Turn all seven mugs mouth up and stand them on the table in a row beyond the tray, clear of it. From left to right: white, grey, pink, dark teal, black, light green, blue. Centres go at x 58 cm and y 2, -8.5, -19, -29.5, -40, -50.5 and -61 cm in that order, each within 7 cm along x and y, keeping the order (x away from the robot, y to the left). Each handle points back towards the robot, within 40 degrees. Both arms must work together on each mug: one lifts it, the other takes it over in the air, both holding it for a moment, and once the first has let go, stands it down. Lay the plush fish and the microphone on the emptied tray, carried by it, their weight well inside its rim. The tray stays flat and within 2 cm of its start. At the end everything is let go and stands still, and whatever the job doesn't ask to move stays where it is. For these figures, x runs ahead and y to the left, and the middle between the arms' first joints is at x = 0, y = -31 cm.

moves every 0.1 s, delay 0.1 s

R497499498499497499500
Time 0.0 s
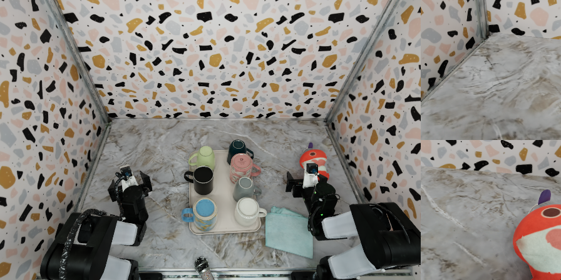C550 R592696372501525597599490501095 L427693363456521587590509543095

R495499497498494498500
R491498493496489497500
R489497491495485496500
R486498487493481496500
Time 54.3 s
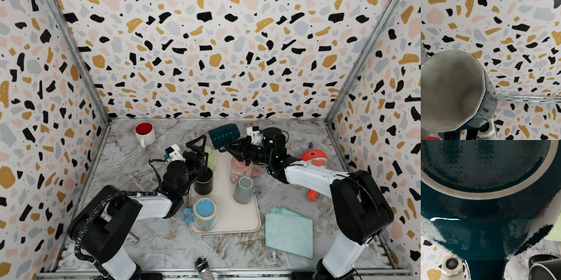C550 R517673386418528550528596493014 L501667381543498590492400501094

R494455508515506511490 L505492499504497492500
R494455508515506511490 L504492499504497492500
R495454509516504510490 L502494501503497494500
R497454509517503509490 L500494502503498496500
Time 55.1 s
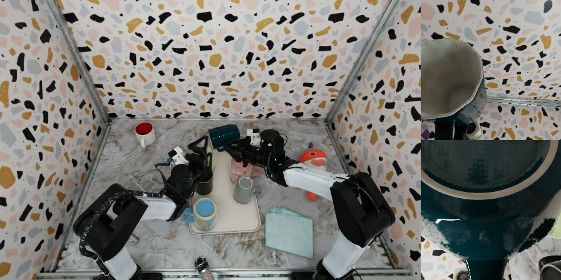C550 R517671386420526554523597489014 L502666380540493591484401499094

R497461507517500507490 L500497502
R497466506515500506490 L500498502
R497471505513500505490 L499497502
R497477504510500504490 L500497501
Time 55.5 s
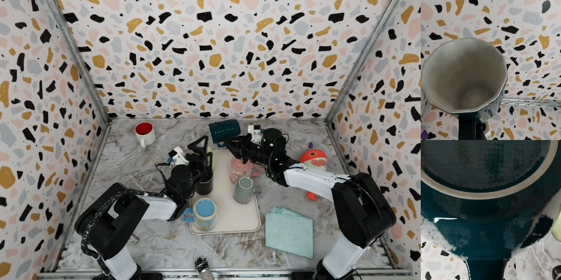C550 R516666387419519556520598495014 L502665381540492591484401499094

R498482503508500503490 L500498501
R498487502505500502490
R499492502503500501490
R499496501
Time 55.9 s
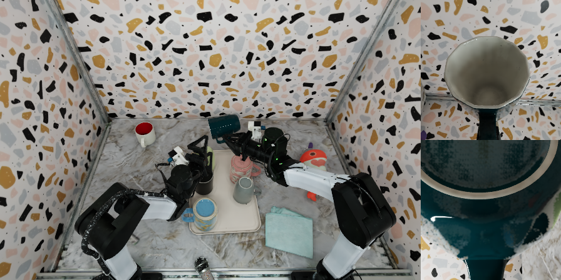C550 R516661388419512557517598503014 L502665381540492591483401498094

hold
R500503500
R500503500
R501503500
R500503500
R500503500
R501503500
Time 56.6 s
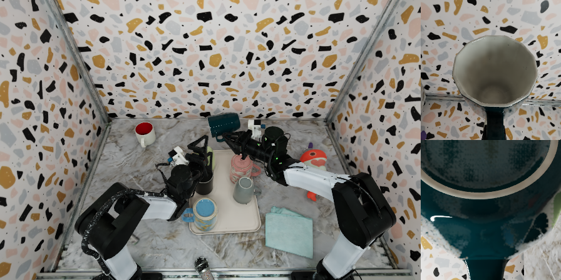C550 R515661388419512557517598504014 L503665381540491591483401498094

R500503500
R500503500
R500503500
R500503500
R500503500 L501499502
R500502500 L501497504501501501500
R500502500 L504496512
L507496519
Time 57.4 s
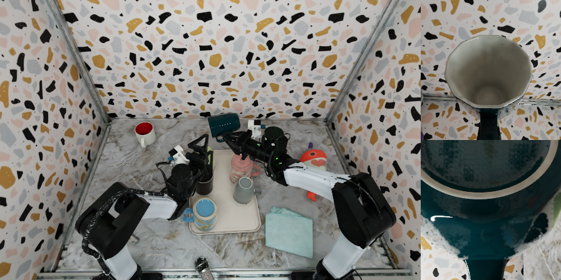C550 R515661388419512557517598503014 L503664382540490591483402497094

L511498526
L514500528499502502500
L514504527498502502500
L513506524497503503500
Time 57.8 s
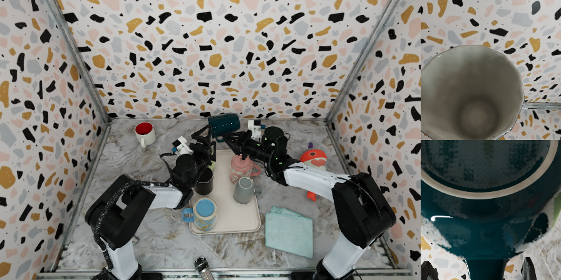C550 R515661388419513557517598503014 L507660391539487591481402494094

L511507519497502503500
L507506512497502502500
R497500496500497500490 L504506511498501502500
R495501494500495500490 L503506511498501502500
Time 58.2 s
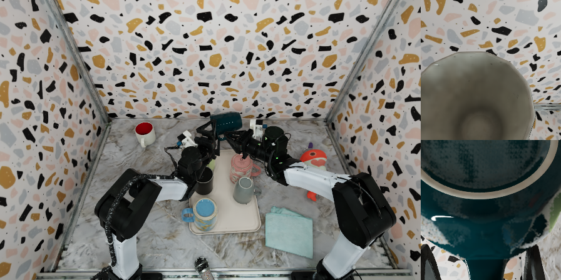C550 R516661389420513559518598503014 L510661396540488591482402495094

R497501496 L504504511
L504503510
R501501501 L505503509498501502500
R502502502 L505504509
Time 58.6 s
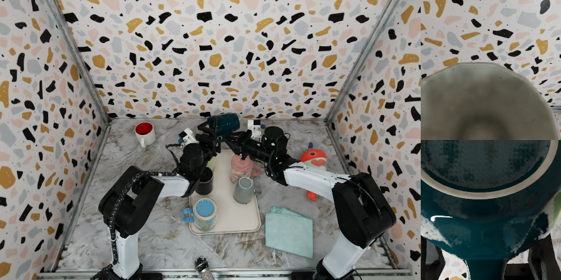C550 R515661387418512556517598503014 L511660400540488591482402495094

R502502502 L505504509
R502502502 L503504506
R502502502 L501505503
R502502501 L500505502
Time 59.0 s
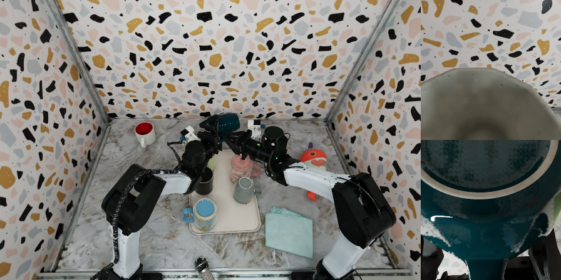C550 R515661388418512557517598504014 L512660401540488591482402495094

R501501501 L500505501
L500505501
L500505501
L500505501
L500503501
hold
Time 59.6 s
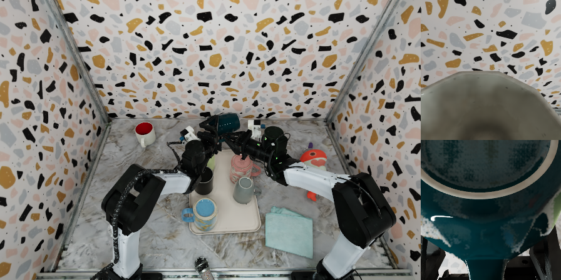C550 R515661388419512557518598504014 L511661402541490591484401496094

hold
L501499500500501500460
L501499500500501500460
L500498500501500499460
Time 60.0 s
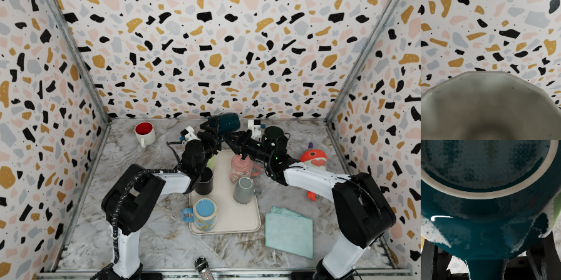C550 R515661388419512557518598504014 L512662402541491591484401497083

L500498500501500499460
L500498500501500499460
hold
hold
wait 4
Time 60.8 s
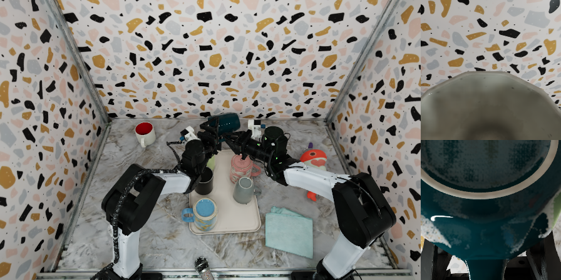C550 R515661388419512557518598504014 L512662402541491591484401497083

hold
hold
R500501500499500501535
R500501500499500501535
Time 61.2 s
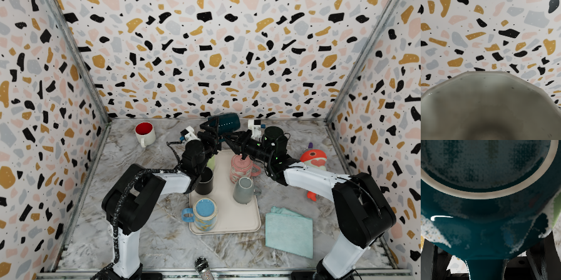C550 R515661388419512557518598505021 L512662402541491591484401497083

R500502500498500500527 L500498499
R500509499496500499500 L499490498
R500508499496500499500 L499489498
R500508499496500499500 L499490498
R501508499496500499500 L499490498
R508508494496500499500 L495490500
R515507489496500499500 L492490503
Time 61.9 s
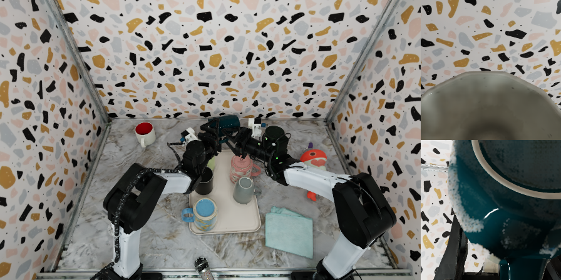C550 R515659388419510557517598506048 L512664402541493591485401499083

R523506482496500499500 L491492506502500502490
R530506479497500499500 L489494509502501506490
R532508481499498497500 L491496511502501512490
R530512483501496494500 L495497512502502517490
